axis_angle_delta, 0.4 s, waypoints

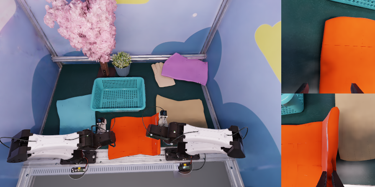R 115 -163 120, 51 11 -85, -6 -98 -16, 10. L 109 131 62, 49 -22 -84, 1 -97 25, 64. Camera -189 -40 984, 54 -3 -84, -4 -100 1

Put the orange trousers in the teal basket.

right position: 0.0 0.0 0.0; gripper: 0.0
left position: 0.0 -0.5 -1.9; rotation: -0.38 -0.29 -0.88 0.5; gripper: 5.8
